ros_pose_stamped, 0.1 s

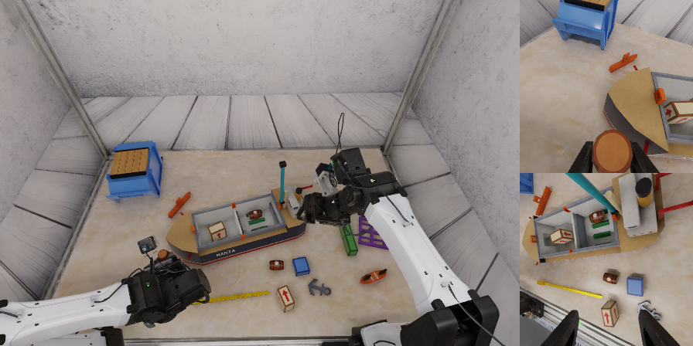R 274 -183 229, 30 43 -85, 12 -90 -41, 58. L 213 197 132, 84 25 -48, 35 -93 13, 30. Camera -136 -49 865, 66 -1 -75, -2 -100 -1
right_pose: {position: {x: 0.2744, y: -0.1826, z: 0.2289}, orientation: {x: -0.962, y: -0.026, z: -0.160, w: 0.219}}
right_gripper: {position: 0.0577}
left_pose: {position: {x: 0.2130, y: 0.1968, z: 0.1322}, orientation: {x: -0.839, y: -0.186, z: -0.509, w: 0.038}}
left_gripper: {position: 0.0299}

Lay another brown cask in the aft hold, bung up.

right_pose: {position: {x: 0.2727, y: -0.1478, z: 0.2475}, orientation: {x: -0.954, y: -0.050, z: -0.130, w: 0.266}}
right_gripper: {position: 0.0574}
left_pose: {position: {x: 0.2154, y: 0.1837, z: 0.1425}, orientation: {x: -0.829, y: -0.185, z: -0.527, w: 0.014}}
left_gripper: {position: 0.0189}
